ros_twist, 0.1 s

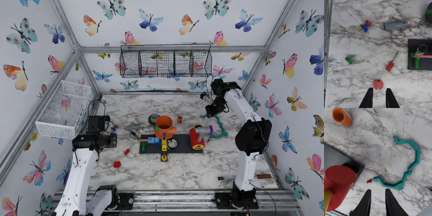R 418 -228 157, 9 10 -99, 52 -85 -4, 25. L 241 317 192, 48 1 -88, 2 -100 0, 20. Camera -114 60 881, 63 0 -77, -1 -100 0

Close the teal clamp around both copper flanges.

right_twist: {linear: {x: 0.001, y: -0.104, z: -0.090}, angular: {x: -0.09, y: 0.13, z: -0.18}}
right_gripper: {position: 0.025}
left_twist: {linear: {x: 0.000, y: 0.000, z: 0.000}, angular: {x: 0.00, y: 0.00, z: 0.00}}
left_gripper: {position: 0.020}
